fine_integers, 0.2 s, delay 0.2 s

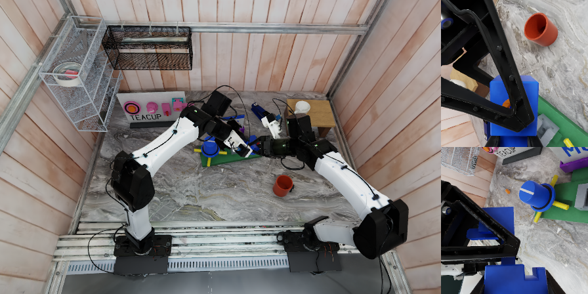R 270 -87 231, 29 80 -52, 30 -59 -75, 48. L 294 -59 235, 2 -73 -68, -51 58 -64, 22. Camera -180 50 950, 54 -3 -84, -3 -100 2
27005,-8692,23137,-21530,-1715,-5072,4809,29371,-5920,23458,7297,-26152,11530,2189

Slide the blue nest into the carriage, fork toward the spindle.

26923,-8623,23155,-21485,-1672,-4994,6440,29373,-5912,23554,7302,-26151,11522,0
